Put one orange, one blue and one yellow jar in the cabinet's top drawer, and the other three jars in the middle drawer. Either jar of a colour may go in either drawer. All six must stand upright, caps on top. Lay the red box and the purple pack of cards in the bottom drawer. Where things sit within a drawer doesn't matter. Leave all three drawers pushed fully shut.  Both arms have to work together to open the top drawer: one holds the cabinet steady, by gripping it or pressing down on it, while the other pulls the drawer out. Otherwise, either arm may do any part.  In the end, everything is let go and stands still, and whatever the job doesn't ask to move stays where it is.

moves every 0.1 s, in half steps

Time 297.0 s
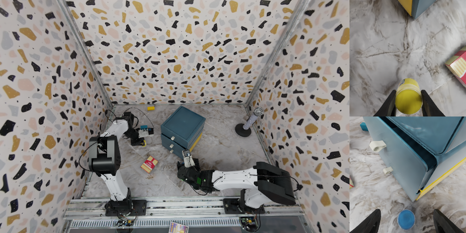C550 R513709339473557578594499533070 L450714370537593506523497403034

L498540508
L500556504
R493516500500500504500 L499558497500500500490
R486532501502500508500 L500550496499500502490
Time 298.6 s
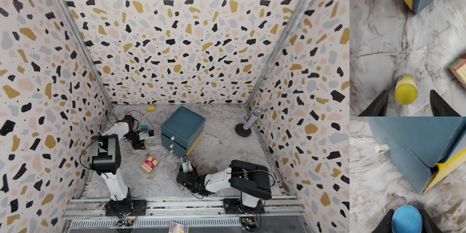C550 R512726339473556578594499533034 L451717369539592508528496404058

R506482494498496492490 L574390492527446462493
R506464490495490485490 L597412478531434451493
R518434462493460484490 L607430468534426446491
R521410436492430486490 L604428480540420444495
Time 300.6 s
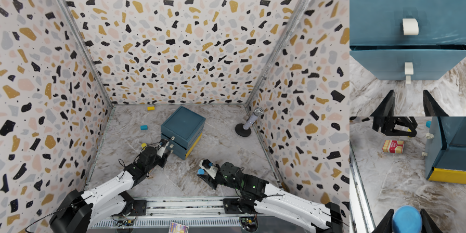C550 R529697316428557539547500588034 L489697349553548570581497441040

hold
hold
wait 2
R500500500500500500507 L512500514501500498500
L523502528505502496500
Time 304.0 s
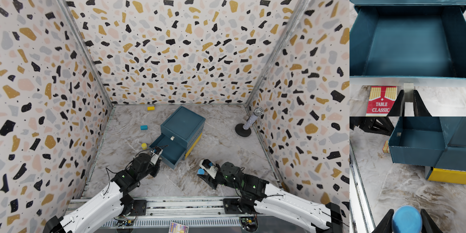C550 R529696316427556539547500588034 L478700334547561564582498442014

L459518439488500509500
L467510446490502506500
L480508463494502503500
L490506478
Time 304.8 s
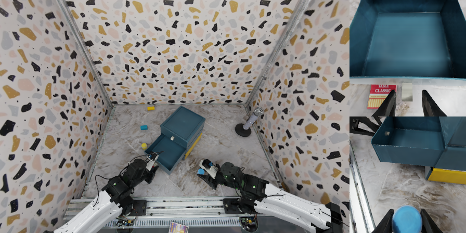C550 R529696316427556539547500588034 L473700327546564562581498442037

L491504488495500501500
L486496485495500501500
R487490506502500501500 L496492472495514504500
R474480513502500504500 L506490462494526506500
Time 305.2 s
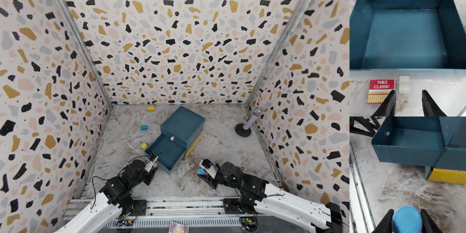C550 R529696317428557539547500588034 L473699324548565559579497439037

R439458529 L472486481494532510500
R407436540503498506500 L432478504496532511500
R375426554505496508500 L377486548490510517508
R361426562506494510500 L364502566481504521508
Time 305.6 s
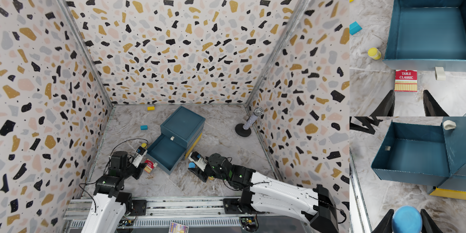C550 R515690323429560537546500589034 L454694331538570560584501446042

R358446567507494509500 L388528580469500521509
R357456569506494510500 L408538594466492519505
R357476574505494508500 L459540613470490519507
R356488575504494505500 L483538636475484523505
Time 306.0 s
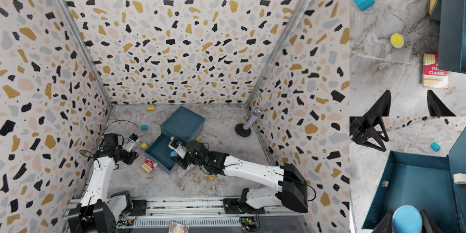C550 R492685336428559536545500589034 L442701346530586542586495449052

R362494572502494504500 L519542641478488522507
R373494567502494504500 L532542639479488520500
R406494549502494504500 L529534605485490514500
R439498533 L521526570489494510500
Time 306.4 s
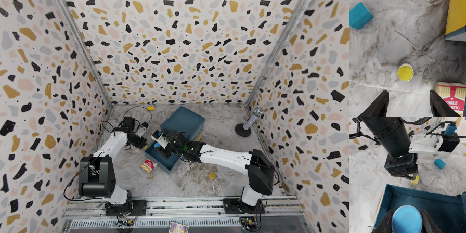C550 R472683347426557536543499590034 L449707367522592532586497449057

R473506514 L504516528494494506500
R491512504 L497512510495494504500
R498516499 L496512500495496501500
R501518498 L497512498495498501500
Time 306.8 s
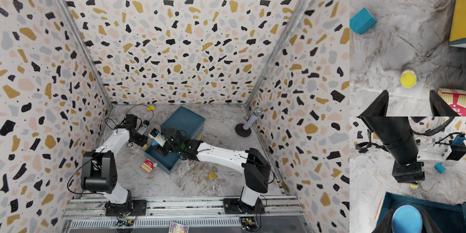C550 R469682348425556535542499591034 L449707370521592532587498450057

R499518497 L497512498
R500516500 L498514496
R500516500 L498512496
R500512500 L498508496
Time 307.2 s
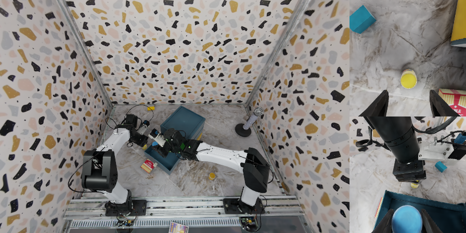C550 R469684348426557535542499591034 L449708370520593531587497451057

R500506500 L498504496
L499502497
hold
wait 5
R495506504502500504490
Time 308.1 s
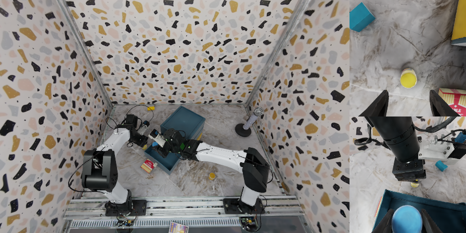C550 R469685348426558534542499591034 L449709369520593530587497451057

R492514509503500506490
R491550511503500506490
R496586511
R501600505
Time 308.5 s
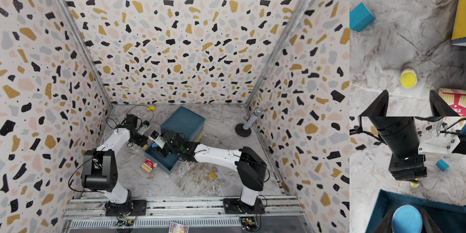C550 R469693349425557535542499591034 L449709369520593530587497451057

R502588501500500500490
R500556500 L500518507504500500500
R497534501504500505490 L500536516507500500500
R499520502 L499564513507500500500
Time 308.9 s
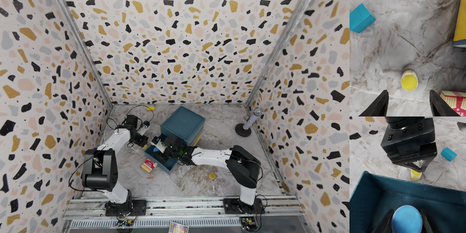C550 R469703349426558534542500591034 L449711370520593531587498451057

R500514500 L499586509
R503510499501500503520 L500582500502500501500
R504508498500500500520 L500568500502500501500
R505510496500500500514 L500536504
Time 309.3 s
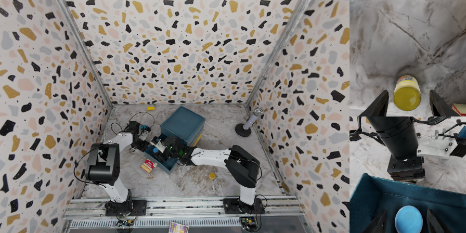C550 R468703349425557535542499591052 L449724368520594528587496451057

R506514497 L499516509507500500500
R510502494498502496500 L500504507507500500460
R513486494495502492500 L500504504504500500460
R517446491494502490500 L498506499503500499460
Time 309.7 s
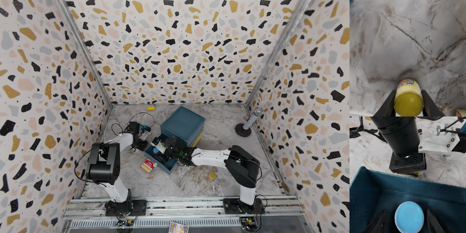C550 R470705349427559534542500591052 L449725370520593530587497451034

R519406491494502490500 L499506497500500500466
R558384469493504489500 L500484484496504500466
R600388445493504484500 L504462470488508500466
R639424422486506476500 L517410452487530499490
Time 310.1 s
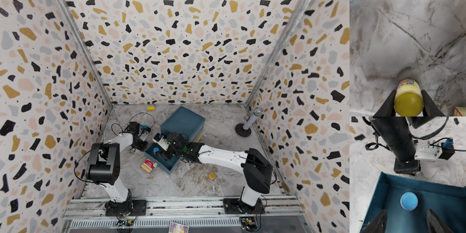C550 R477689344429562533542500591052 L449724368520594527587496450034

R659462410483506467500 L532358445489554498490
R663502412479504460500 L549316448499574495490
R664522418478504459500 L563308437500588493490
R664542427479504460500 L573332420494594494490
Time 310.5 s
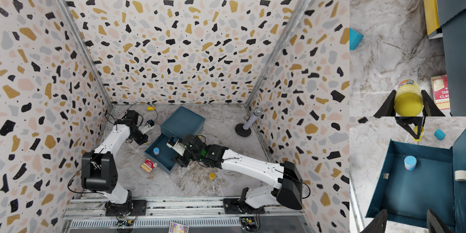C550 R500685332438573529543501590052 L455697367527593524567499426034

R665556437480502463500 L576354410490594497490
R664572446480500463505 L592392403492592498490
R662580449482498464505 L604424401492592498490
R658584449482496464500 L626476393489592498490
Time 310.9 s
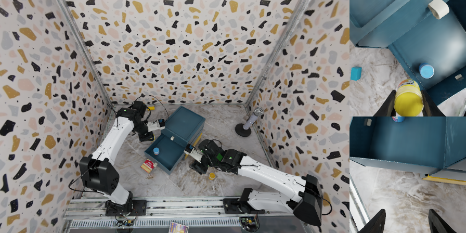C550 R525696327452584525547500588057 L471679358535593511527502404034

R654584447481494466500 L637502393491590499490
R642576449483496469500 L631516399492582498490
R631570451484498472500 L618518409492572498490
R596550459486498480500 L578514434492548498490
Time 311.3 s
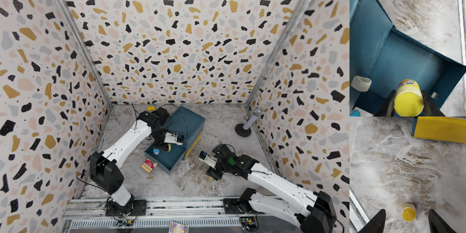C550 R547708323465591521550499587057 L493682343534594494484499401034

R567534470488500486500 L550508455492532498490
R536516475491498492500 L521498475495516497490
R520508477491498495500 L511492485496508495490
R513504478493496496500 L507490488496506495490
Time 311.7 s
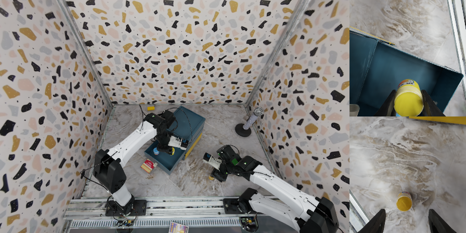C550 R552710322468593520550499586057 L497684340533594490476498403034

R510504478493498496500 L507490488496504495490
R509504480493498496500 L507490488496504495490
R511504481492498498500 L507490488496504495490
R510504483494500499500 L506490490496504495490
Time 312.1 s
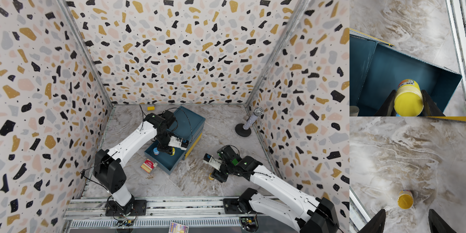C550 R553710320469593518550500587057 L497684340534593489475498403034

R505502487 L502492492
R502502492 L501494494
L498496496
hold
